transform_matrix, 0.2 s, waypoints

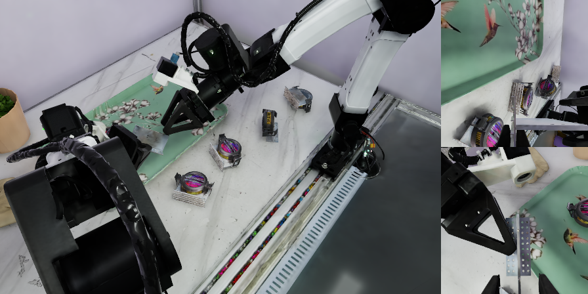R 277 18 156, 36 81 -46, 79 -53 -31, 33. L 288 81 121, 14 -81 -57, -8 -58 81, 2. Camera -127 331 648, 43 -51 -75, -76 -65 1
right matrix: 0.496 0.791 0.359 0.277 0.256 -0.528 0.810 0.018 0.829 -0.310 -0.465 0.156; gripper: 0.033
left matrix: 0.988 -0.076 0.136 0.288 0.067 -0.583 -0.809 0.081 0.141 0.809 -0.571 0.121; gripper: 0.002

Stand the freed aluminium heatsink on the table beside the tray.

right matrix: 0.493 0.783 0.380 0.285 0.238 -0.542 0.806 0.032 0.837 -0.307 -0.453 0.152; gripper: 0.032
left matrix: 0.987 -0.078 0.137 0.288 0.067 -0.583 -0.810 0.081 0.143 0.809 -0.571 0.122; gripper: 0.000
